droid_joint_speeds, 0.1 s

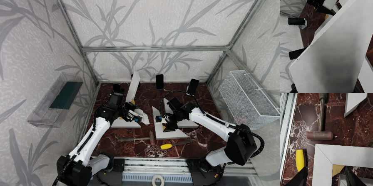R joints 35 89 66 -54 -29 -57, 213 -59 136, -11 50 -86, 99 11 -6, 58. L joints -19 68 61 -41 31 96, 272 120 238, 35 -67 -65, -66 32 -68, 59. Camera -89 80 892, 62 3 -79, 1 -100 -3

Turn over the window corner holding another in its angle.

[0.88, -0.09, -0.32, -0.10, 0.66, 0.50, 0.36, -0.17, 0.70, 0.74, -0.67, -0.65, -0.45, 0.52]
